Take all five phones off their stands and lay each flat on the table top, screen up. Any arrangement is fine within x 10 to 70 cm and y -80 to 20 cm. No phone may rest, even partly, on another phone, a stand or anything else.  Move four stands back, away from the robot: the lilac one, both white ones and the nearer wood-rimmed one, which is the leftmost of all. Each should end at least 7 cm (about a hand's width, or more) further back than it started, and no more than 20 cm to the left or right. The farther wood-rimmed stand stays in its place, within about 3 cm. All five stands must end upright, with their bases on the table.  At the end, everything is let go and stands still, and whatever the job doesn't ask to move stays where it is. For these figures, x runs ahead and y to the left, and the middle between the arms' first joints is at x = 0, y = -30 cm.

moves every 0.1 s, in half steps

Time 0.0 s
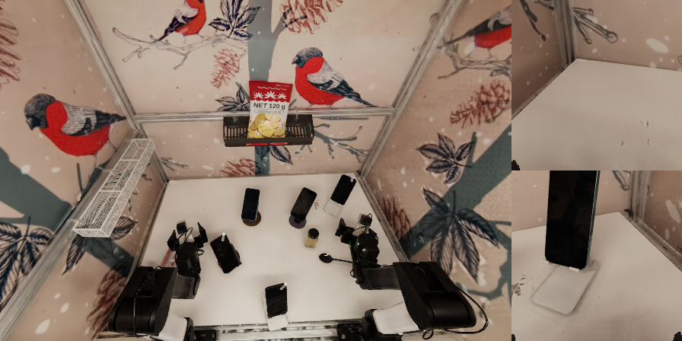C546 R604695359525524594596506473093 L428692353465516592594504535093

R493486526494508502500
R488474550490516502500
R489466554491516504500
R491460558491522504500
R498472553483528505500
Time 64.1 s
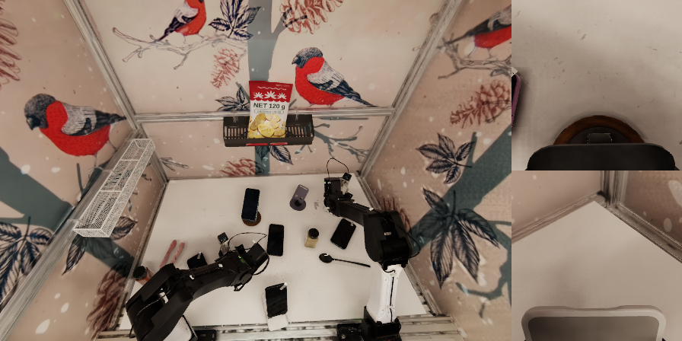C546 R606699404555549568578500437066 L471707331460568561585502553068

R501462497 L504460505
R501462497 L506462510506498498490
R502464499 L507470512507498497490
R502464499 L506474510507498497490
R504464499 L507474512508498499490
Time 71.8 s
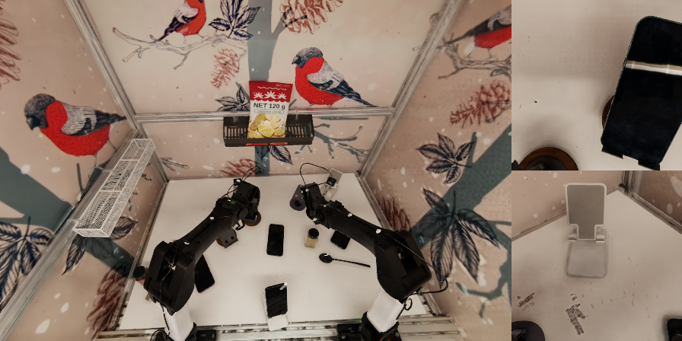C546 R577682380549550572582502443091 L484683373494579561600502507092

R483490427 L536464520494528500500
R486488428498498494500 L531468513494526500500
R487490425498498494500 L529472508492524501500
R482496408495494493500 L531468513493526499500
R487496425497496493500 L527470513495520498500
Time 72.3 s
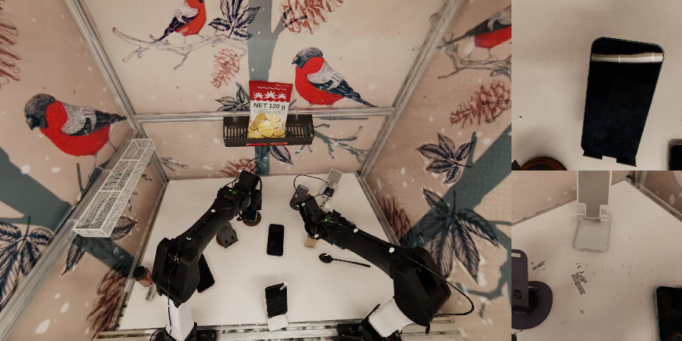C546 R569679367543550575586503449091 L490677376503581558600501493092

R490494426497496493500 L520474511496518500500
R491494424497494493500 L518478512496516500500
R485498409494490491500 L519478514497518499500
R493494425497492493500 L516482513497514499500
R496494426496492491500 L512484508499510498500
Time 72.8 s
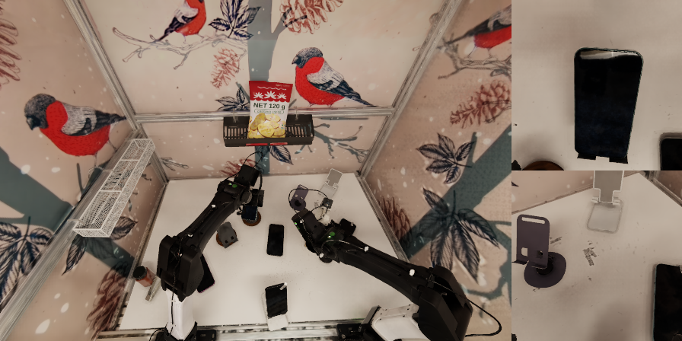C546 R563676353534551579591504458091 L492674377508583555599500485092

R496496422496490489500 L509488507502506499500
R489498409496484489500 L507490506
R497498428496490489500 L507488508
R502498430496490489500 L507488508
R501498426495488487500 L507488508
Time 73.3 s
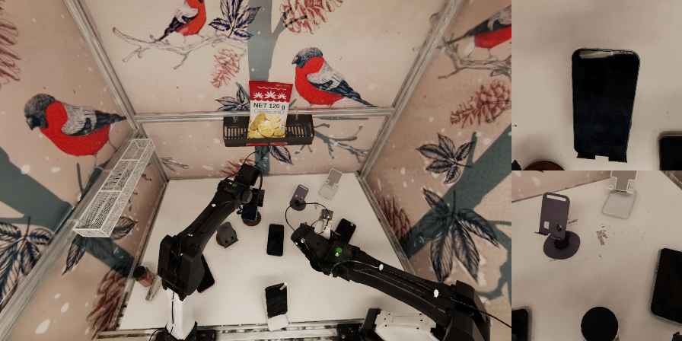C546 R558674341525552582595505468091 L493674377508584554599501484092

R493498412495482487500 L505490507
R502498430497486488500 L504496505
R505502431498488486500 L503498503
R501506428498488484500
R491504418498484484500
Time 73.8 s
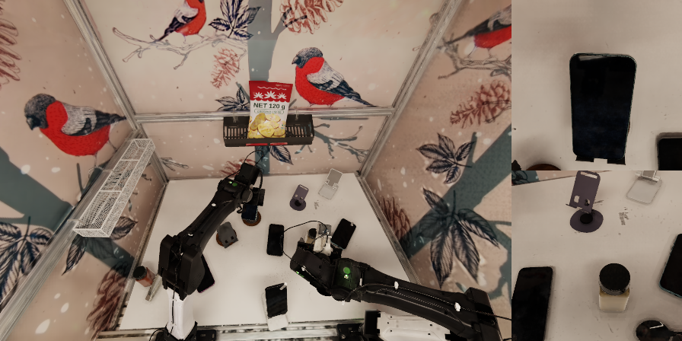C546 R551672324509554583599504486091 L493673378509583555599500483092

R502500436498492486500
R504494440502494488500
R497486439504494490500
R485486426505488491500
R494488447506494489500
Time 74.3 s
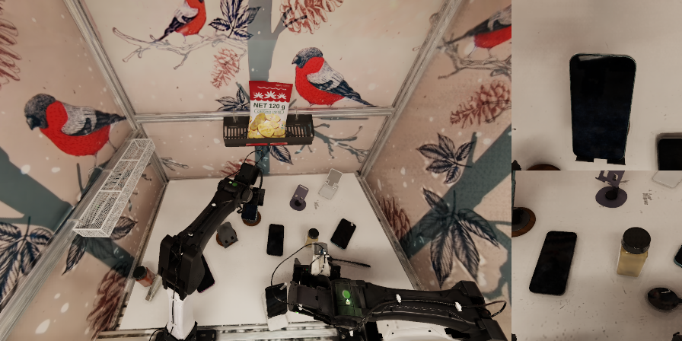C546 R544672309498557582600504499092 L493673378509583555599500483092

R497492449506496487500
R494492447507494486500
R481492432508490488500
R491492452510494487500
R493492455510496487500
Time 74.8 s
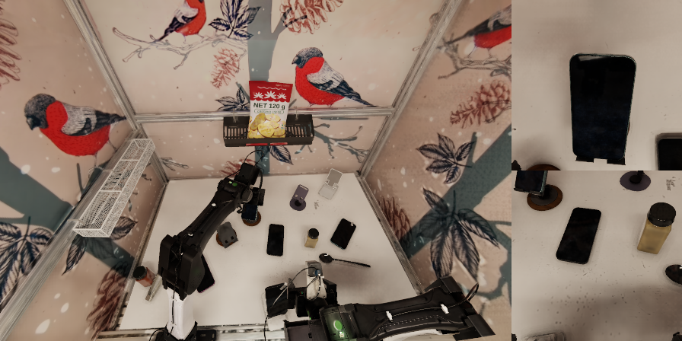C546 R537673296491558581600504508092 L493673378509583555599500483092

R488492453511494489500
R475492439511490489500
R484494455510494487500
R485496457508496488500
R484498455508494488500
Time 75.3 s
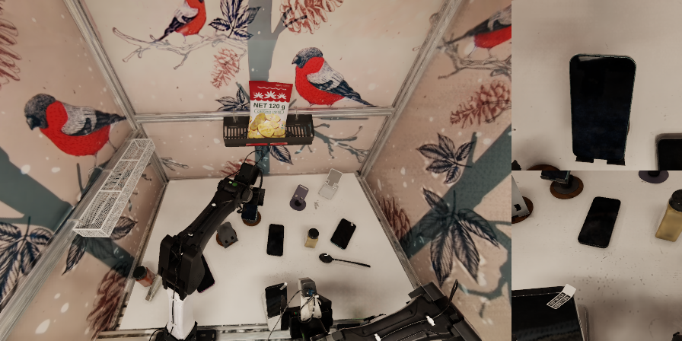C546 R530673285485557581599505514092 L493673378509583555599500483092

R476500447508492488500
R490502463507494486500
R493504473509498485500
R497502477508498484500
R494502474508496484500
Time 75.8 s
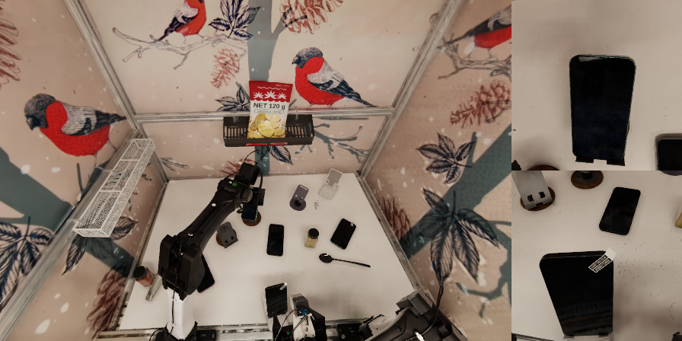C546 R523673276481557580598507519092 L493673378509583555599500483092

R498502479508496484500
R505502485508498484500
R506500489508498484500
R507502491510498483500
R507502491510498483500
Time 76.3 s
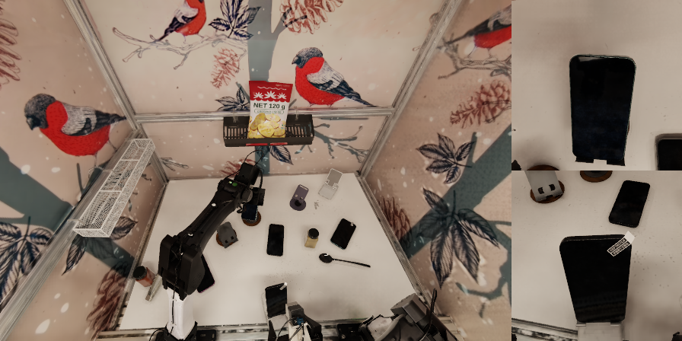C546 R521674271479558579598507521092 L493673378509583555599500483092

R507502491510498483500
R506500493510498483500
R510500498510498483500
R514500503510498483500
R517500504510498483500
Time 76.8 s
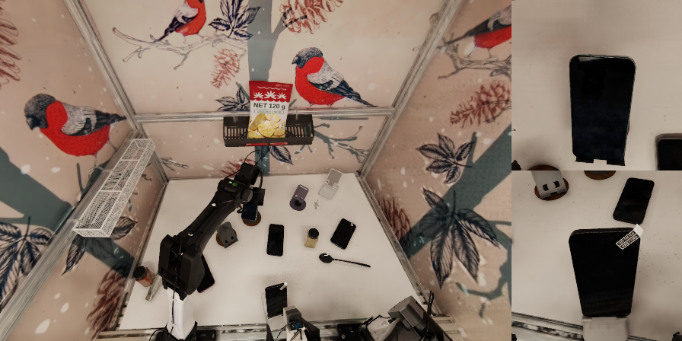C546 R519674270478558578597508521092 L493673378509583555599500483092

R517500504512498482500
R517500504512498482500
R517500506512498482500
R516498507511500485500
R512496508509500490500
R509494505506500493500
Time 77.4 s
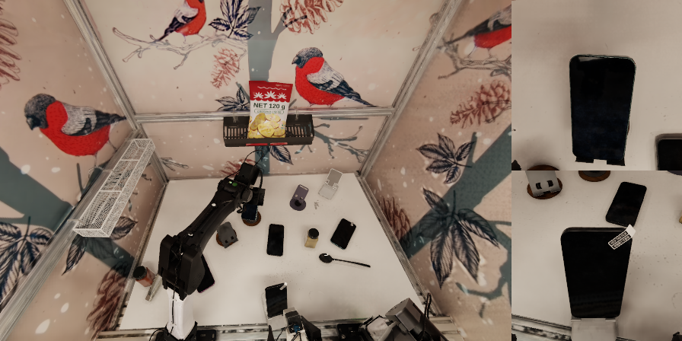C546 R521675270482557580598500522092 L493673378509583555599500483092

R504494505
R501496502
hold
hold
hold
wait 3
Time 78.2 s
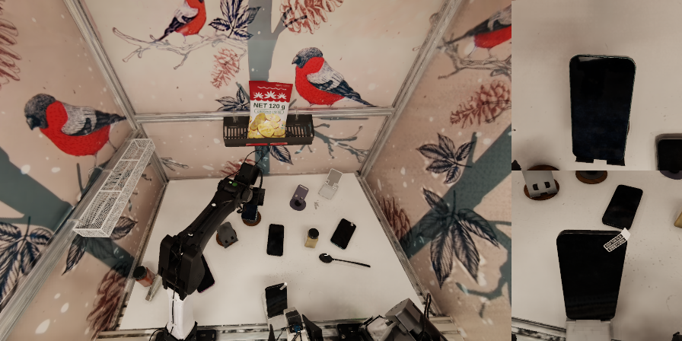C546 R522674270483556581598498522092 L493673378509583555599500483092

hold
R491512525499500503500 L502522521497502499500
R486524551498500505500 L506542543497504499500
R487528553 L507548545
R483528561496500506500 L505568550494506502500
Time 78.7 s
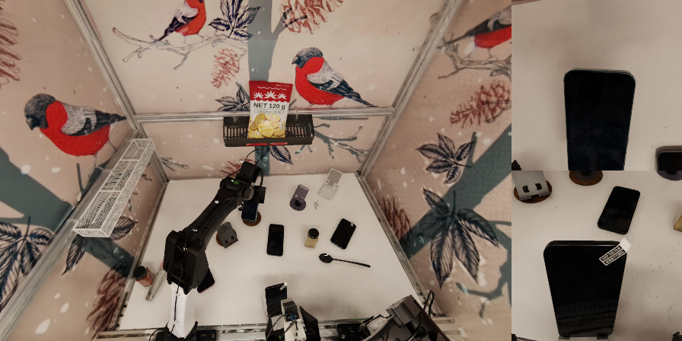C546 R521678277485556582598498519092 L494677383510583555598500483092

R475524555496496510500 L504568548494506502500
R475526551496494510500 L507556549498506501500
R476524546497496510500 L505554545
R474518536497494510500 L503548535
R475516529497494510500 L504542531
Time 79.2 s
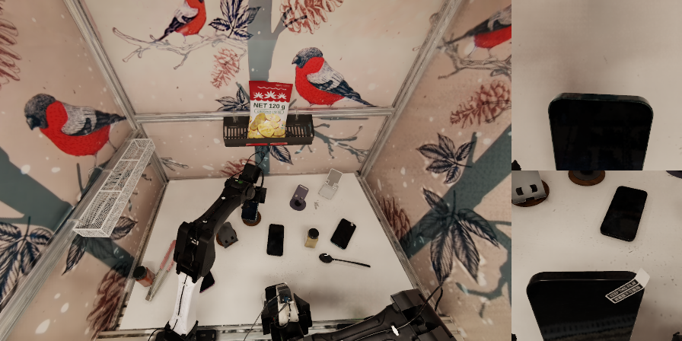C546 R518684286485557581598499520092 L496688390510584553598500481092

R480512525497494510500 L502534525
R484506524497496510500 L501530523
R486502519497496510500 L499526520
R488502518497498510500 L499528518
R492502516499498509500 L498528516
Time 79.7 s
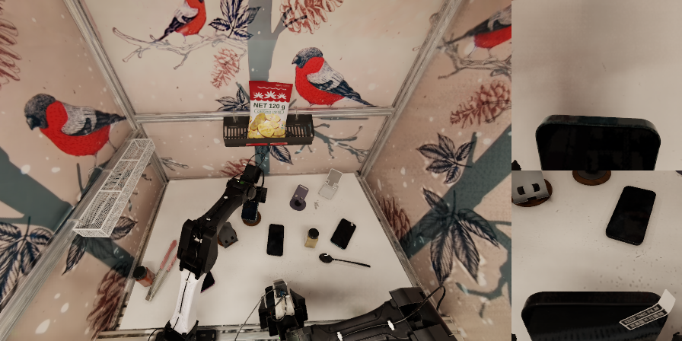C546 R516687290483557581598499521092 L497691393511583554598500481092

R493500514499498507500 L496526512
R493500514499498507500 L496526512
R493500516497498508500 L496526512
R495500515497498508500 L496524512
R497498510497498508500 L495522509
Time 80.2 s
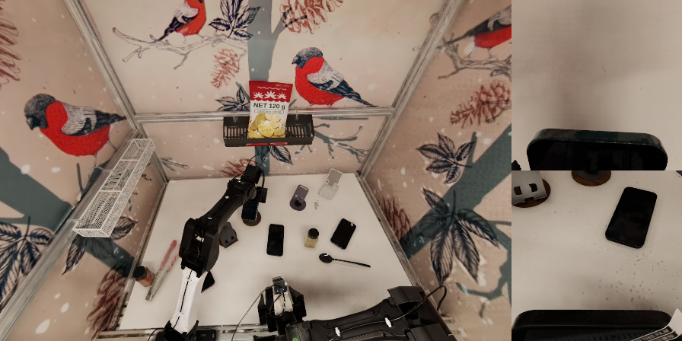C546 R516689292483557581598498521092 L497693395511583554598500481092

R495494504497498510500 L494518507
R496494501497500510500 L495514504
R497494503497500508500 L495516504
R500494504497500508500 L495516504
R499496503497500508500 L495514504
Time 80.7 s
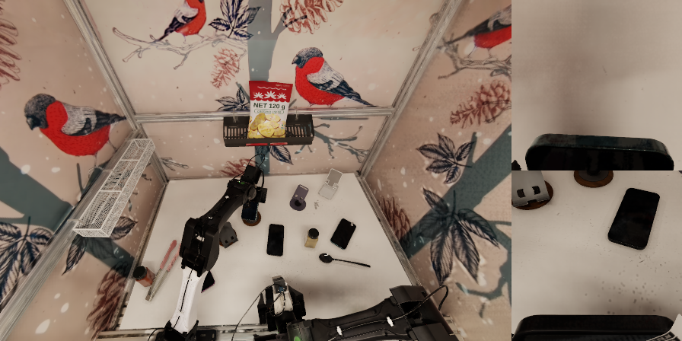C546 R516688292482556581598501522092 L497694396511584554598500480092

L496510501
hold
R497504499
R499504498
R502504499
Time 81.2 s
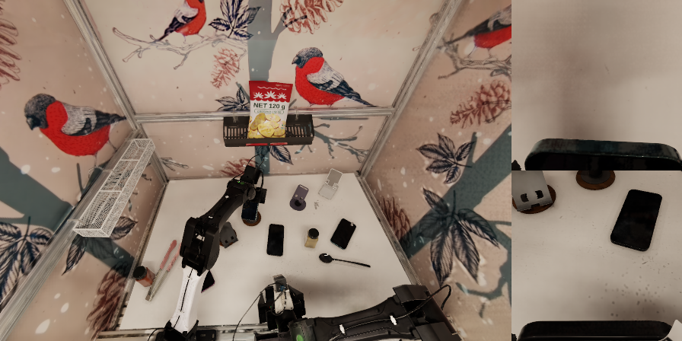C546 R515687293480556580598503522092 L496696396511584553598500480092

R501504497
R501504497
R501504497
hold
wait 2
R500502500501500497465 L500498500500500500465
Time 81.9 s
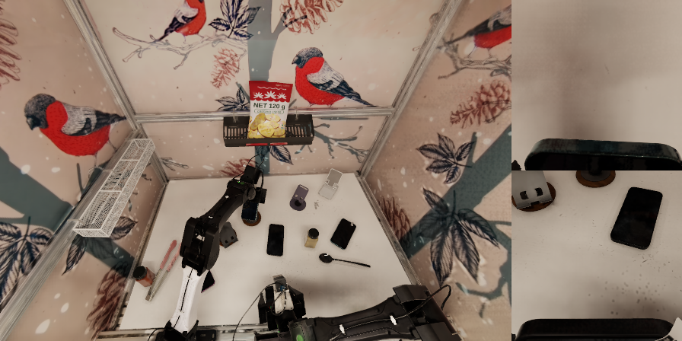C546 R515688292480557580598503522084 L496696396511584553598500480085

R501500502501500497465 L500498500500500500465
R501500502501500497481 L500498500500500500481
R500500500502500499487 L499498498500500500487
R500500500502500499487 L499498498500500500487
R500500500500500500487 L499500498500500500487
R500494504 L501494504
R500490506 L501488508
R499480507 L503472514
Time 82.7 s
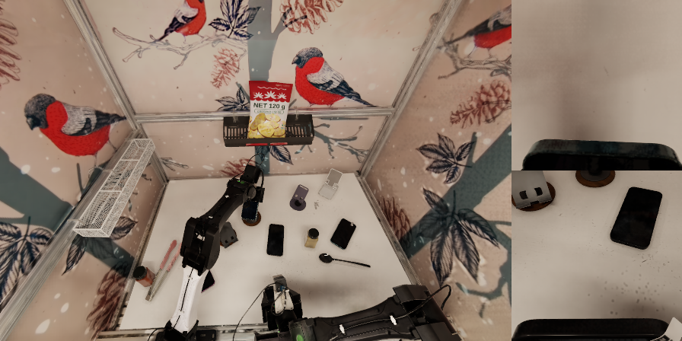C546 R515688292481557580598503522071 L497694397511584554598500480072

R498470512 L502462516
R496458512 L498448505
R496450510 L493446494
R494446507502500506490 L490452485494500502490
R493450505503498507490 L491470484493500503490
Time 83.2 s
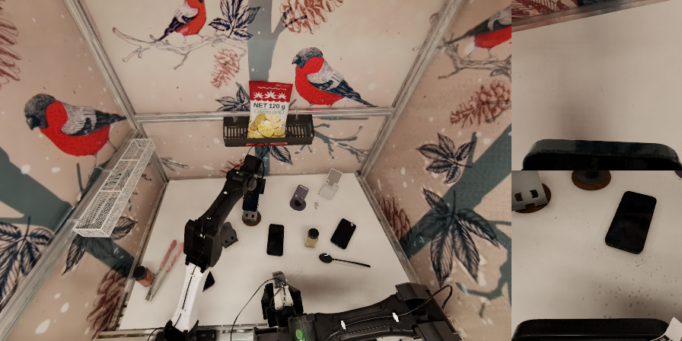C546 R516685294483558580598499521071 L498681399513582556598499480072

R495448498503500507490 L492494486493500503490
R498448494501500508490 L491512489491500504490
R497444493502500510490 L494520490493500503490
R497448493502500510490 L495516493494500502490
R498452490502500510490 L497512497
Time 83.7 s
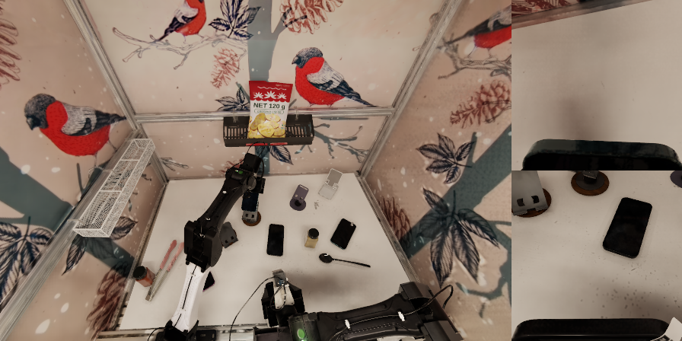C546 R516680294484558580598497522071 L497680398512583555598499480072

R496452491502500510490 L497512497
R496452491503500512490 L495512498
R499454492503500512490 L497512497
R497460493503502512490 L497510497
R497462497503502512490 L497508499
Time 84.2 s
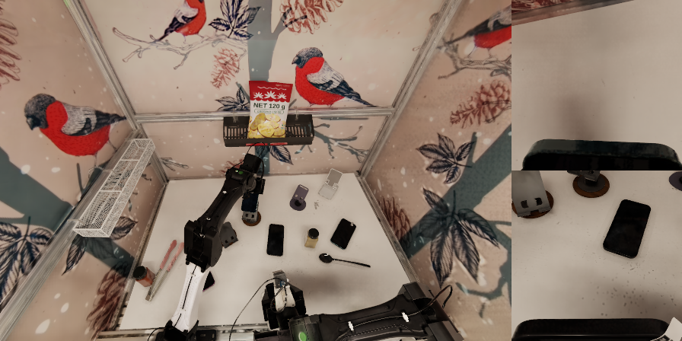C546 R517678292484558579598498522071 L497681397512583554598499480072

R495466498503502512490 L498504501
R495470498503500512490
R493470499503500512490
R493470499503500512490
R493472499503500512490
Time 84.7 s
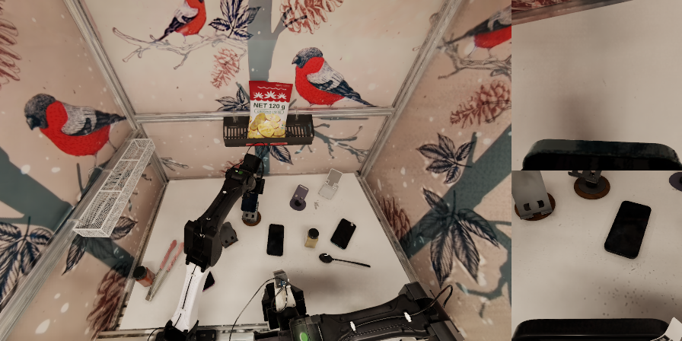C546 R516676292482558579598500522071 L497681397511584554598499480072

R496478501502500510490
R499488503504500505490
R500494504
R499498503
hold
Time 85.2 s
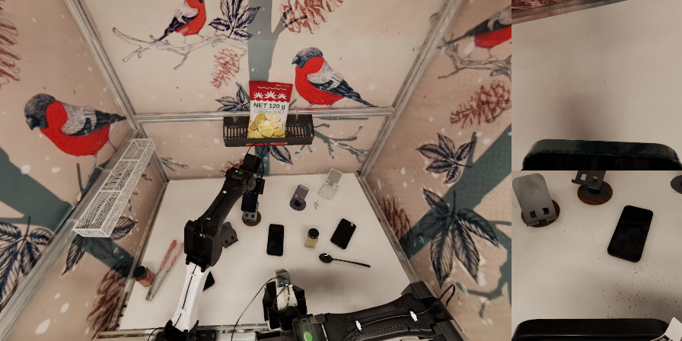C546 R516673292481557580598503522071 L497682397511584554598499480072

hold
hold
hold
hold
hold
R503480492497500499490 L475498482494502502490
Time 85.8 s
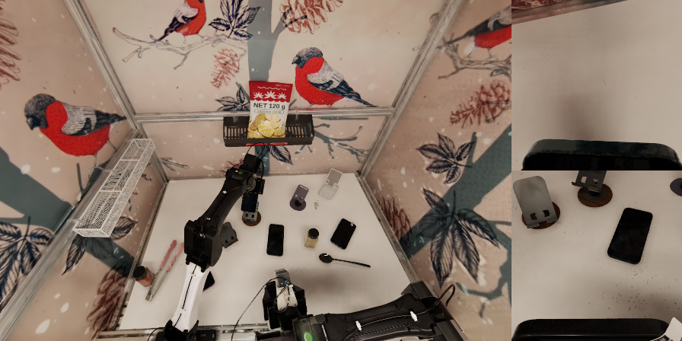C546 R516673292481556580598502522071 L497682397511584553598500480072

R508454482497498497490 L450498466486504503490
R508454482 L449492464488504503490
R517474493490496491490 L438458463492504501490
R529500508484492483490 L434432460497506499490
R534508514478488479490 L430426450496508500490
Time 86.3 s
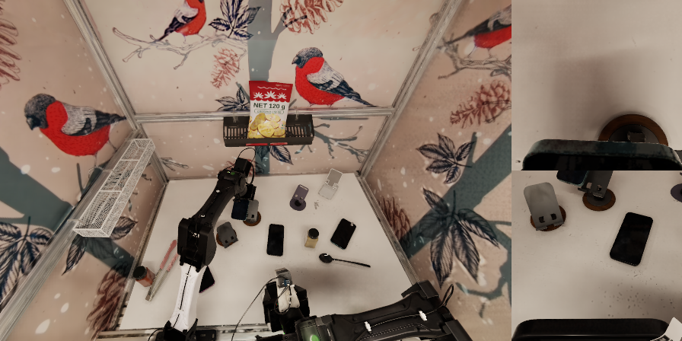C546 R517666290479558579597502524071 L485689391508591541598501479072

R527506508479490485490 L449436458497506499490
R525520509476486484490 L445452460492506501490
R522538511472482479490 L442466457488508503490
R523550514469478476490 L429474447482510503490
R515542509472482483490 L438470454486508503490
